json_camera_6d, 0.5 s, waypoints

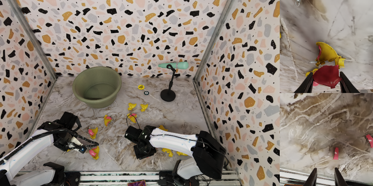R 22 336 803, -3 65 76, 95 -22 23, 29. L -386 274 817, -17 49 85, -45 73 -51, 44. Camera 876, 3 -65 -76
{"right": {"position": [0.022, 0.336, 0.803], "rotation": [-0.311, -0.728, 0.611, 0.950, -0.217, 0.226], "gripper": 0.029}, "left": {"position": [-0.386, 0.274, 0.817], "rotation": [0.878, 0.469, -0.099, -0.449, 0.733, -0.511], "gripper": 0.044}}

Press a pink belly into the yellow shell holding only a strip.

{"right": {"position": [0.037, 0.346, 0.839], "rotation": [-0.299, -0.727, 0.618, 0.954, -0.205, 0.220], "gripper": 0.029}, "left": {"position": [-0.392, 0.278, 0.827], "rotation": [0.896, 0.441, -0.055, -0.397, 0.739, -0.544], "gripper": 0.000}}
